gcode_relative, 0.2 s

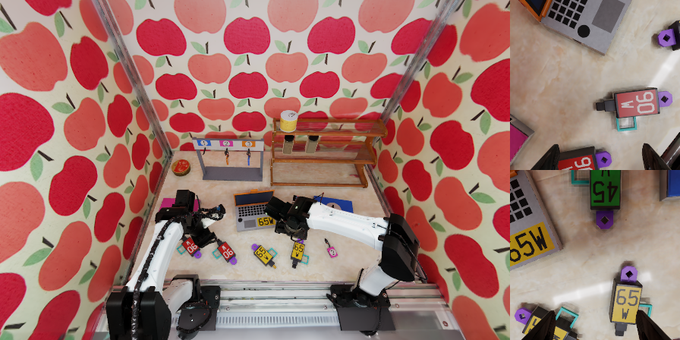R 211 -64 114, 27 -8 -96, -26 -96 0, 70. L 201 250 122, 22 -32 -92, -83 -55 0, 70. Camera -131 77 889, 64 0 -77, -1 -100 0

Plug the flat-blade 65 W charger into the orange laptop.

T1 G91 G1 X-12.4 Y-13.2 Z-14.6 A0.0 B1.7 C-1.9 S69.9
T2 G91 G1 X-3.8 Y-14.5 Z4.4 A0.1 B0.1 C-3.9 S69.7
